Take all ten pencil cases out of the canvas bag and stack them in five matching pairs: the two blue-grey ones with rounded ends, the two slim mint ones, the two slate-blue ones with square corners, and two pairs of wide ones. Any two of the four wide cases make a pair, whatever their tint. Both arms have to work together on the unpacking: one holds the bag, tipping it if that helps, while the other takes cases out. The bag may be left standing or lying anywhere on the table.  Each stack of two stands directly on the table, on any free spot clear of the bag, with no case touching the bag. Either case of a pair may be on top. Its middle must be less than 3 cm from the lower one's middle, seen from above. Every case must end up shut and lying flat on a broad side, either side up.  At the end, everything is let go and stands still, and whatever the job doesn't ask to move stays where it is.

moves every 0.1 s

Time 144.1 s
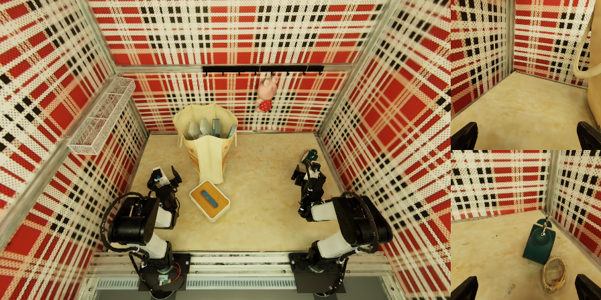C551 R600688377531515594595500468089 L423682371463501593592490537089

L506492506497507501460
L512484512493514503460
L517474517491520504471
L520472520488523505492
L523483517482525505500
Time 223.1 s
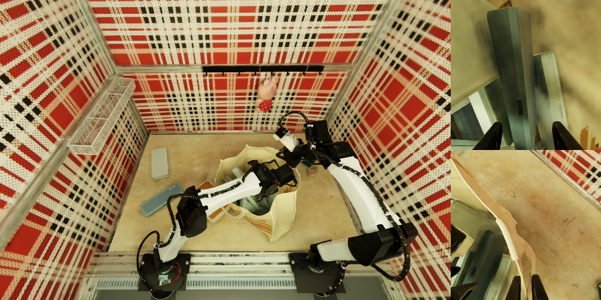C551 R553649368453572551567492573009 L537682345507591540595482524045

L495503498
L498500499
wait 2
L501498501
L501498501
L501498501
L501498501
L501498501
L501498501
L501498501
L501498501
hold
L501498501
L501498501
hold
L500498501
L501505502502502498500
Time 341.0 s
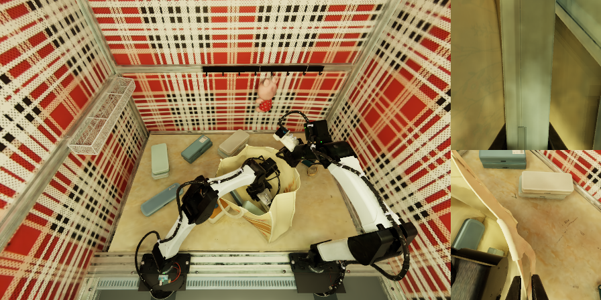C551 R553649368452572550567493574009 L541705345529595494416522451026

L501477503
L503467505
L503461506
L496461505499496499490
L488463503497493500490
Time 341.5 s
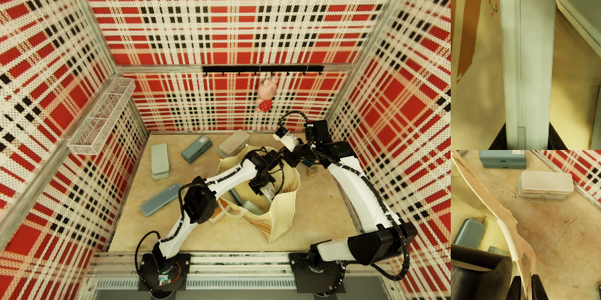C551 R553649368452572550567493574009 L543694347531595496417525450026

L480463502495485498490
L475455505495479495490
L473445505496475492490
L475434502498473490490
L479428497499473488490
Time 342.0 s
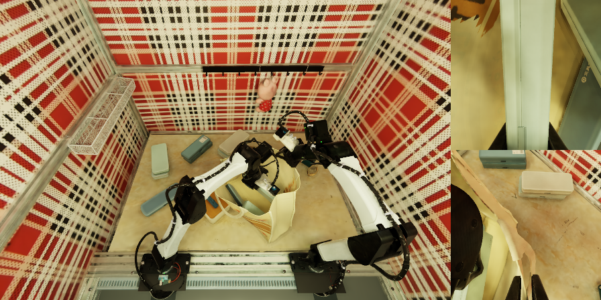C551 R553649368452572550567493574009 L535681349534594500433524430026

L481430492498472488490
L478431489498472488490
L476430488498472488490
L472426487499472488490
L469422487500473487490
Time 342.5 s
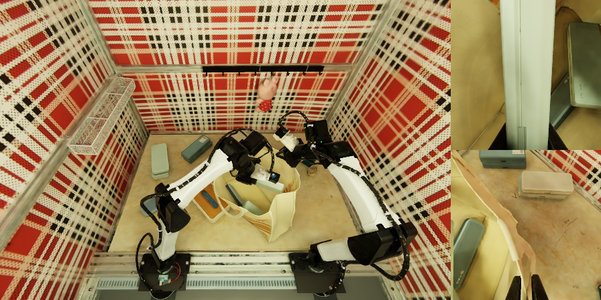C551 R553649368452572550567493574009 L528661345542590509459528413026

L466417487502475485490
L463415486504476484490
L471437489504483488490
L465442492504483488490
L459445494503483488490
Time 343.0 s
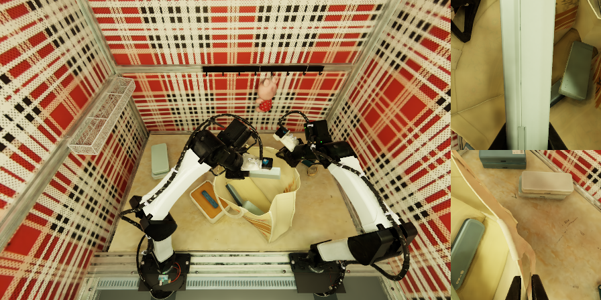C551 R553649368452572550567493574009 L517636339551583522488533406026

L466455498503486490490
L477462498504491491490
L488475497504496494490
L494485499503497496490
L495486500503498496490
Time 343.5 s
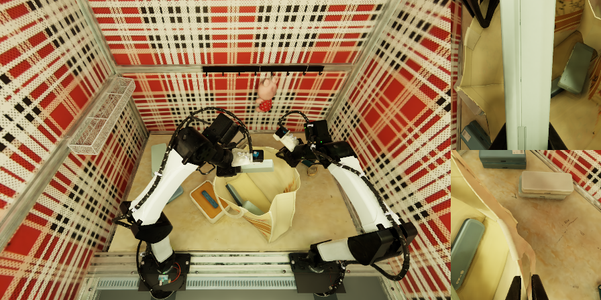C551 R553649368452572550567493574009 L511629339552581527498533406026

L496485501504498495490
L497485501504499495490
L497486501504499496490
L499489501504500497490
L501494502503500498490
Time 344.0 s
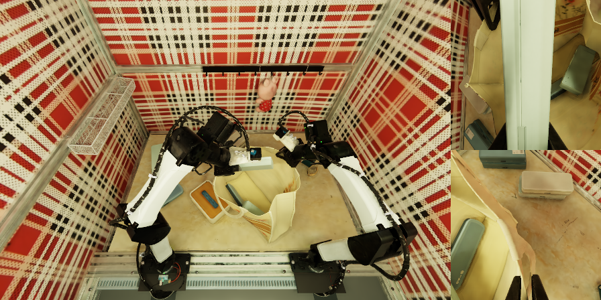C551 R553649368452572550567493574009 L509626338554579530500535406026

L502498502
L502500502
L502502501
L501503501
L501503500
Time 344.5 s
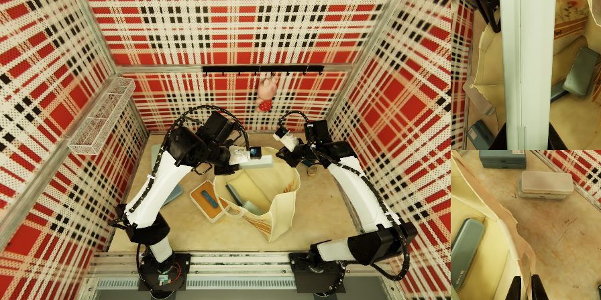C551 R553649368452572550567493574009 L510625339555577531501537407026

L501503500
L501503500
L501503500
L500503500
L501503499
L500503499
L500502500
hold
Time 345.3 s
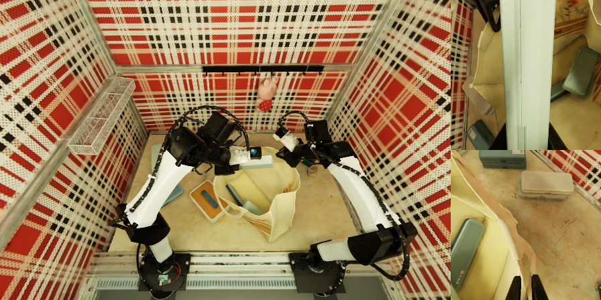C551 R553649368452572550567493574009 L510625339555578531501536407026

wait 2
L487495504499496498490
L474490508498492495490
L462485511497488493490
L469485504497491493490
L473490504495492493490
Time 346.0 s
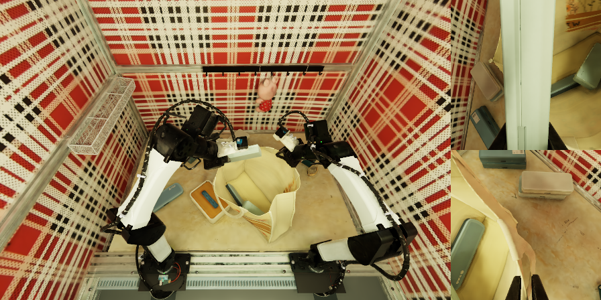C551 R553649368452572550567493574009 L500623345553576538513536408026

L474500509493492493490
L469506517491490493490
L476505513492493494490
L482503514494495493490
L484507515493496493490
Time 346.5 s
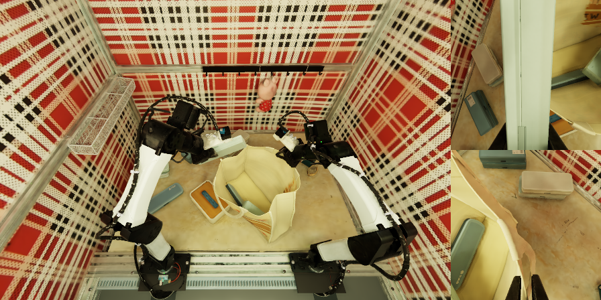C551 R553649368452572550567493574009 L488625353551577538528528408026

L480514521491494493490
L485512518493496494490
L490517519492497494490
L492522520490498494490
L488528524488497495490
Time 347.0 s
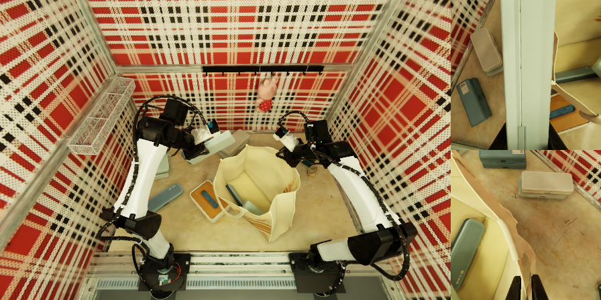C551 R553649368452572550567493574009 L479632361550579536538517409026

L491523520490497496490
L495527516489499496490
L497531513488499496490
L494537515486499496490
L496532513488499497490
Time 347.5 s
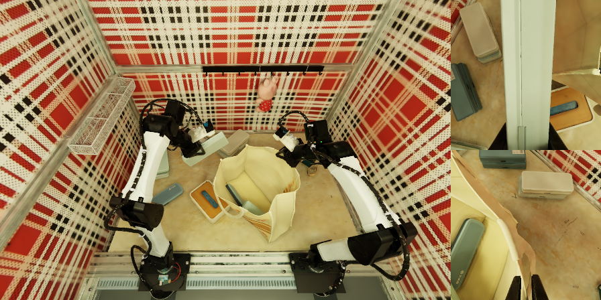C551 R553649368452572550567493574009 L474644369548583527544504410026

L497533511487499497490
L498534509487499496490
L497540509485499496490
L498535508486499497490
L498536507486499497490
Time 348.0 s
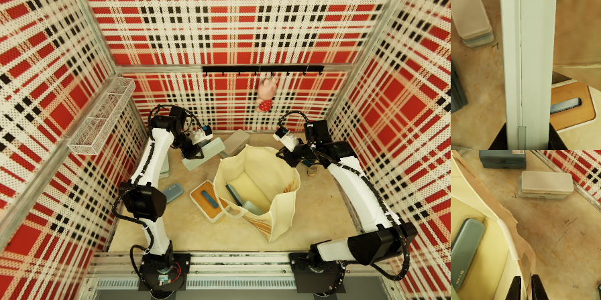C551 R553649368452572550567493574009 L471658374546587516547491412026

L498536506486499497490
L496541505484498496490
L498535503486498496490
L498537502485498496490
L499537502485498496490
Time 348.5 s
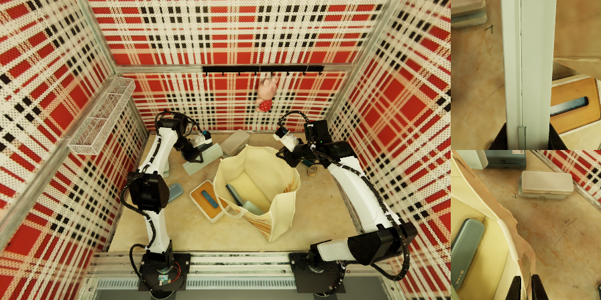C551 R553649368452572550567493574009 L469671377545589504550479416026

L498542503484498496490
L498536501485498497490
L498537499485497497490
L498537498485497496490
L497540498484496496490
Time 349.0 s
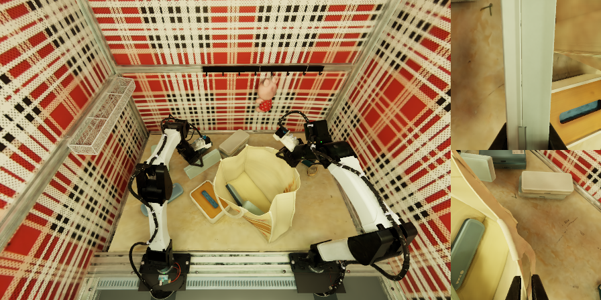C551 R553649368452572550567493574009 L467686381545589494552468421026

L497536497484497496490
L499533495485497496490
L501526493487497496490
L502520494489497496490
L502518494489497496490
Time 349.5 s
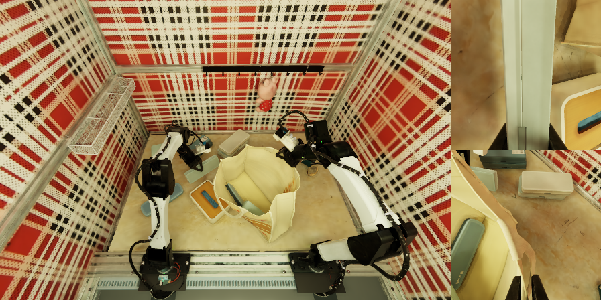C551 R553649368452572550567493574009 L465698381544588485554460426026

L502516493489496496490
L502514493490496496490
L502509494491497496490
L502508493491497496490
L502510493490497496490
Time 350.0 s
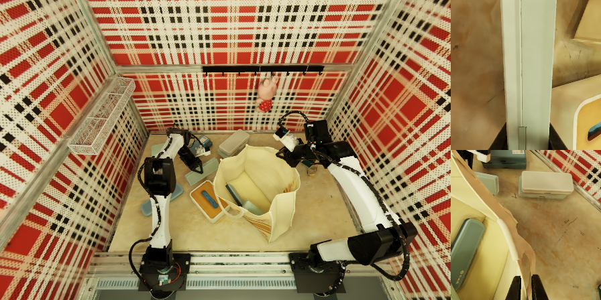C551 R553649368452572550567493574009 L465703382544588481555457428026

L502509493491497496490
L502505493492497496490
L503501493493497496490
L503499494493497496490
L503499494493497496490
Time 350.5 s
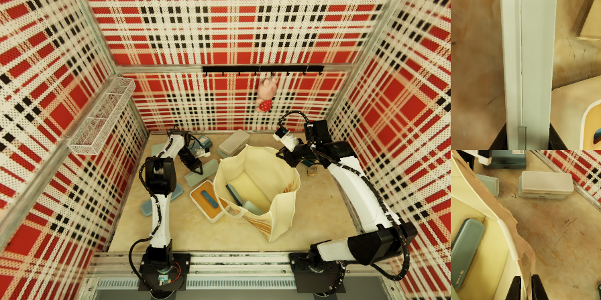C551 R553649368452572550567493574009 L465706382544587480555456429026

L503499493493497496490
L503499492493497496490
L503498492494497497490
L502498493495498498490
L502498495497499499490
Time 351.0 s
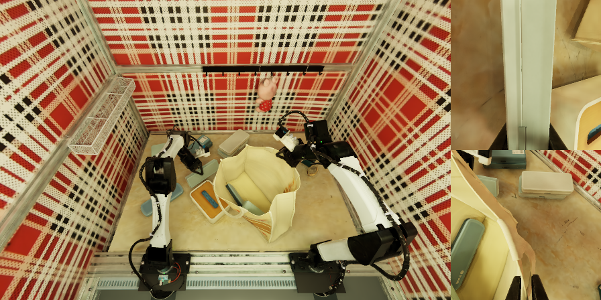C551 R553649368452572550567493574009 L465705380548585477555451433026

L501499497
hold
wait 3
L500506501
L500512501
L500515501
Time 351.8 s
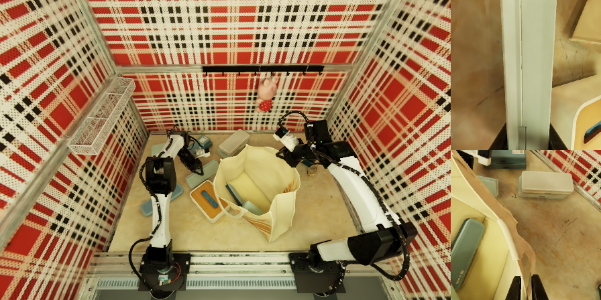C551 R553649368452572550567493574009 L465706380548584476555450434026

L500517500
L500514500500500501540
L500510501500500501540
L497507504500500501540
L495507506500500501522
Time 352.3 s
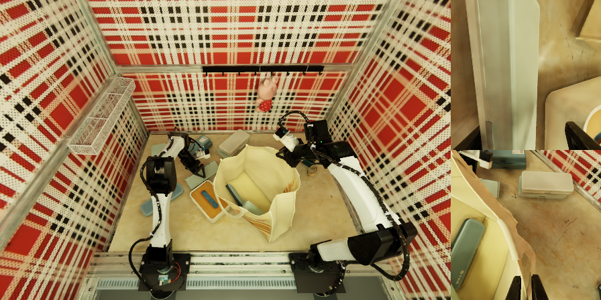C551 R553649368452572550567493574009 L465709380548584475556449434072

L489503516502500501517
L483498524504500501507
L482485536511501501500
L485475542517502501500
L492464536519501501500
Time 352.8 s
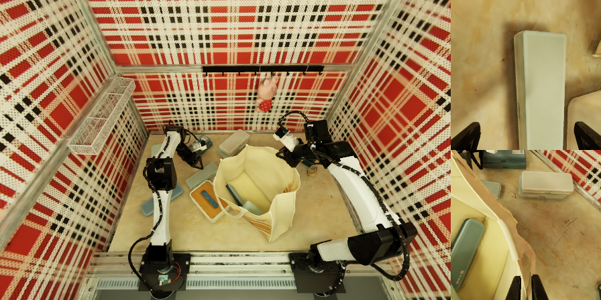C551 R553649368452572550567493574009 L461706393549586486557456431084

L498459528518501502500
L506453503512499501500
L513444485508496501500
L518435470506494500500
L521423469509493500500
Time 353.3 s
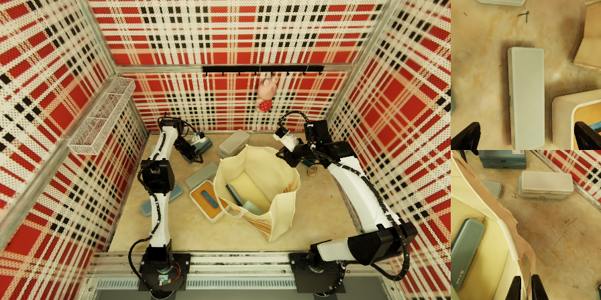C551 R553649368452572550567493574009 L463687392549587497560464429084

L523423469511493500500
L521430467509493499500
L519439463507492498465
L518442460506492498465
L519444455506492498481
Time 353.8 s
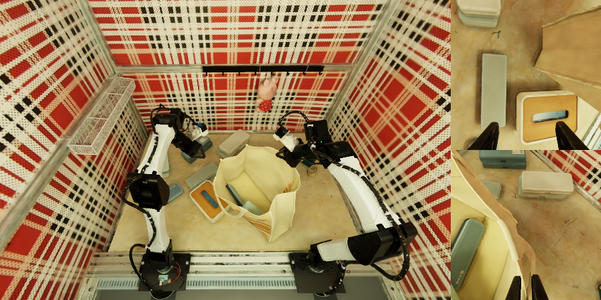C551 R553649368452572550567493574009 L470663379551586508565468431051

L521443453507492497500
L524448450506492498500
L525453449505492498500
L525465456503493499500
L522476462502494501500
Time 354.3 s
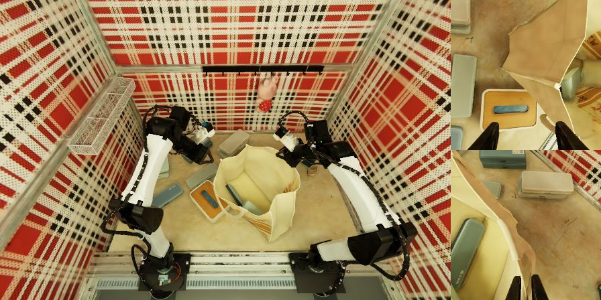C551 R553649368452572550567493574009 L482642356555582515567468433050

L520483469501494502500
L512491481502494503500
L512492480502494503500
L515492477502495503500
L520490472503496502500
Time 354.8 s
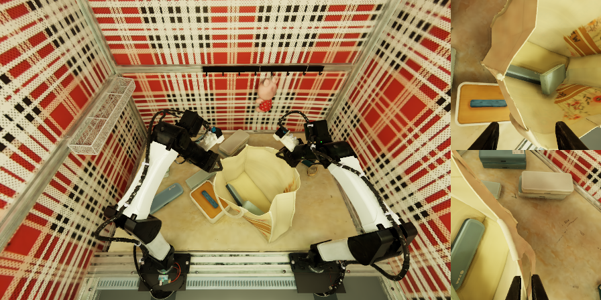C551 R553649368452572550567493574009 L491639344554584512568465435050

L515491479504497502500
L514497483503496502500
L518503484501496503500
L525508480500497504500
L519504488502498502500
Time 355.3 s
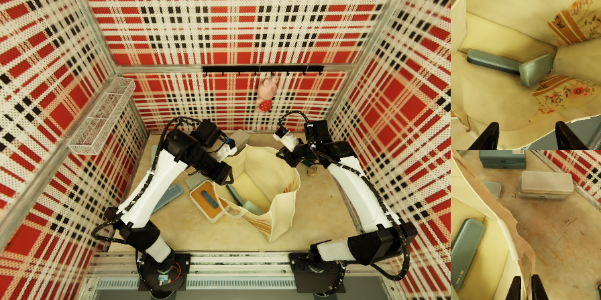C551 R553649368452572550567493574009 L500640332551586504567464436050

L517512498503497502500
L518521506502496502500
L524529504501498503500
L522520506503499501500
L521523510503499501500
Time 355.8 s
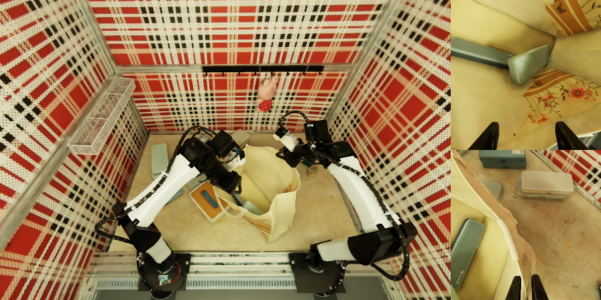C551 R553649368452572550567493574009 L506649328546589497569462439050

L521529512503499501500
L523538511501500502500
L520529510
L519530512503500501500
L517531511502500500500
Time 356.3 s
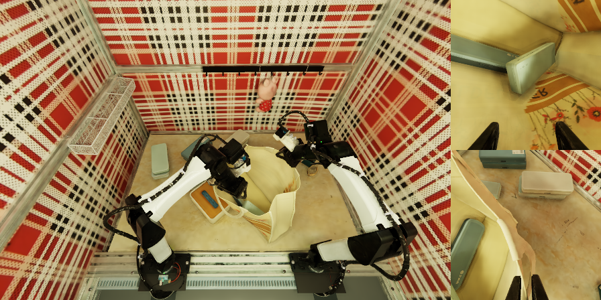C551 R553649368452572550567493574009 L511661328541591491571462441050

L517537509501501500500
L515532508
L514527508502501498500
L513521508503501497500
L512520507503501497500
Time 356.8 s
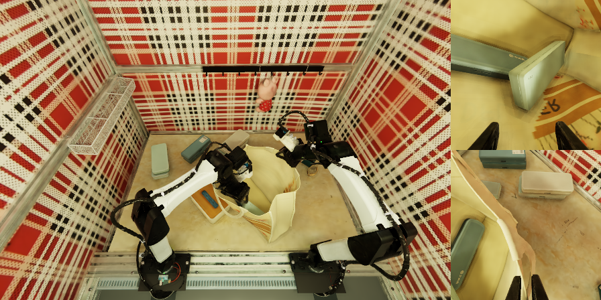C551 R553649368452572550567493574009 L514673329539591486572461442050

L510520507502501498500
L509517506502501498500
L508513506503501498500
L507512506503501498500
L506512506503501499500
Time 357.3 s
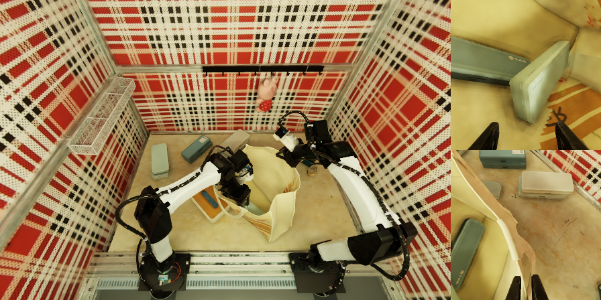C551 R553649368452572550567493574009 L515679329538591484571459443050

L506513506503501499500
L505513505503501499500
L504510505504501499500
L504507505504501498500
L504505505504501498500
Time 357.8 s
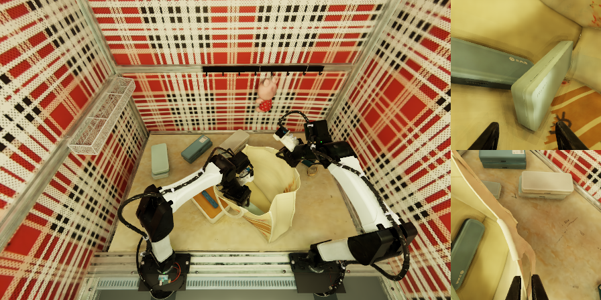C551 R553649368452572550567493574009 L516681329538591482572459443050

L504504504504501498500
L504504504504501499500
L503504504504501499500
L502503505504501499500
L501502505504501500500
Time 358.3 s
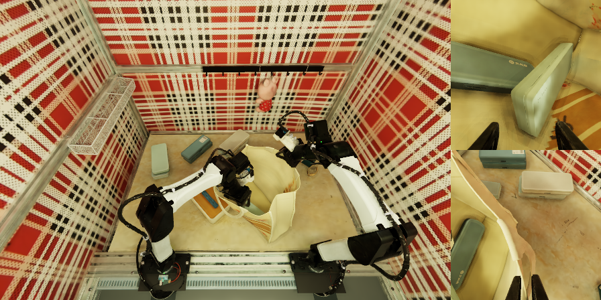C551 R553649368452572550567493574009 L517683329539590483571459443050

L500500504503501500500
L500499503
hold
hold
hold
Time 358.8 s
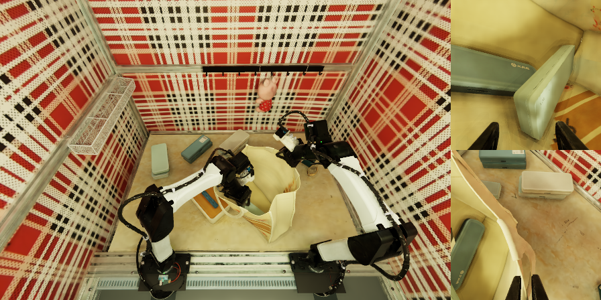C551 R553649368452572550567493574009 L517683330539591485570460441050

hold
hold
L505500499499497498509
L510502498498495497509
L513505498497494496505
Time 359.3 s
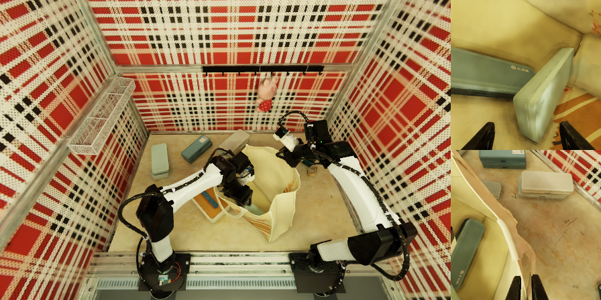C551 R553649368452572550567493574009 L518683331540590486571460442058

L514509496496494497500
L513512495496496497500
L512515494496497498500
L509513495497498498500
L509513495497498499500
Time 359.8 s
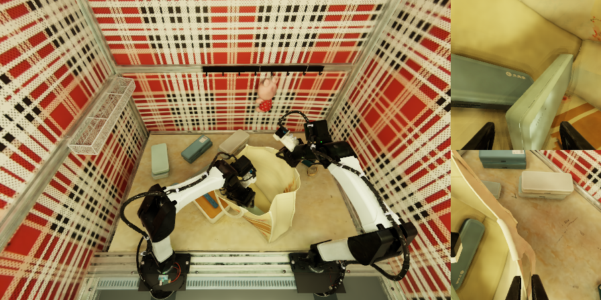C551 R553649368452572550567493574009 L521686330542590487572458445058

L509511496497499499500
L508512495497499499500
L507513495497499499500
L506513495497499499500
L507512495497499499500
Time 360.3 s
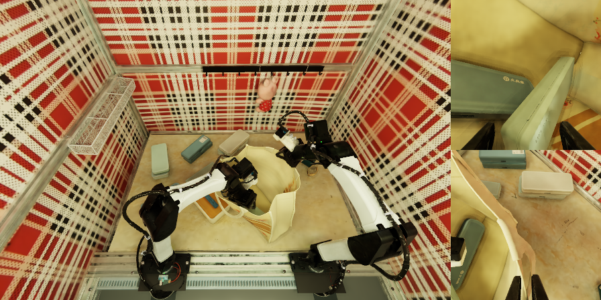C551 R553649368452572550567493574009 L523689330543589487572458445058

L507511495497499499500
L505509495497499500500
L504506495497499500500
L502505496
L502504496
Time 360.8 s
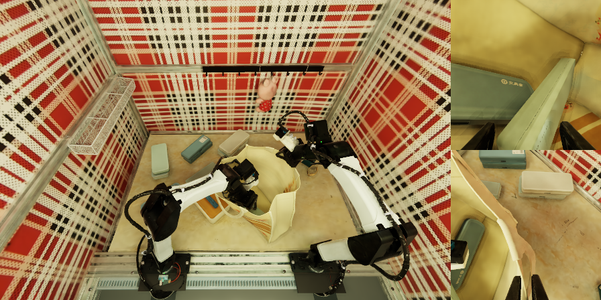C551 R553649368452572550567493574009 L524691329543589487572457445058

L502505496
L502504496
L501503496
L501501498
hold
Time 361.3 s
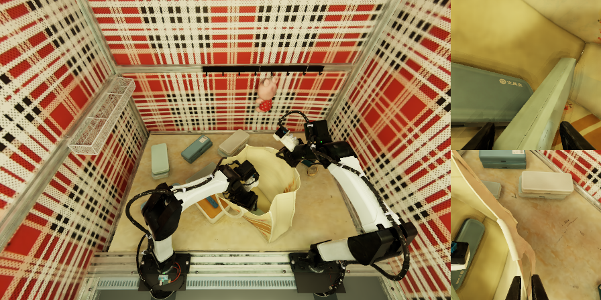C551 R553649368452572550567493574009 L524692329543589485573456447058

hold
hold
hold
L499500500500500500460
L499500500500500500460
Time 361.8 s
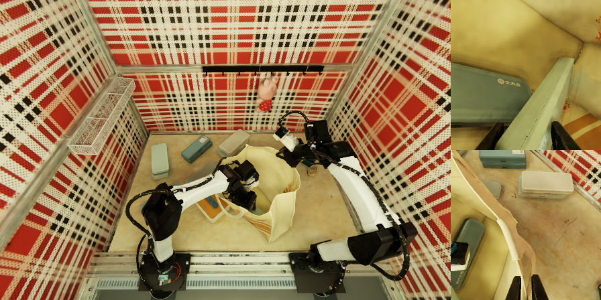C551 R553649368452572550567493574009 L525691328545588484572454448040

L499500500501500500460
L496505501502500503463
L494506501503500505464
L494507501503500505464
L495497501503500506490
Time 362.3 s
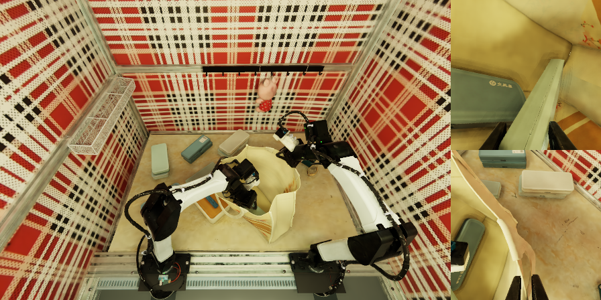C551 R553649368452572550567493574009 L526689328548586482570450448037

L497486500503500506490
L498477501503500506490
L495475503503499508468
L487474507503496507471
L482472509503494506475
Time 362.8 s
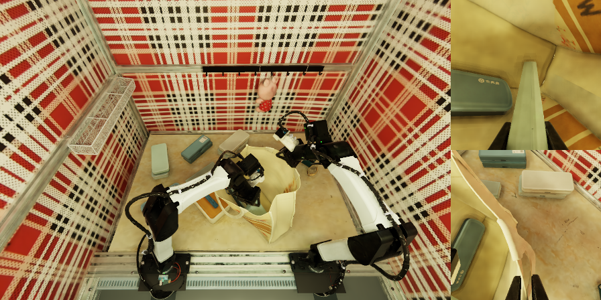C551 R553649368452572550567493574009 L529680327547587483569452447026

L479454512503492498475
L476435517504489490475
L470421518505487485490
L477433509505491486490
L479431504504492484490
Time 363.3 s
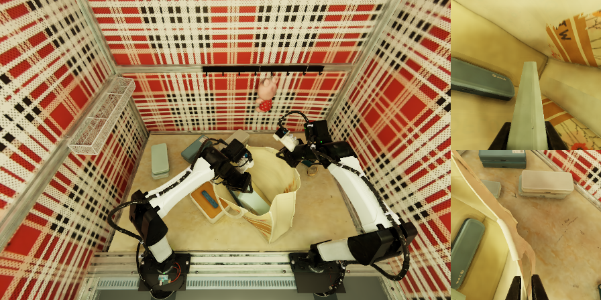C551 R553649368452572550567493574009 L520662334556582493572447454026

L477432502503492483490
L472425503502490481490
L466415505504488478490
L476432499504492483490
L476435495504493482490
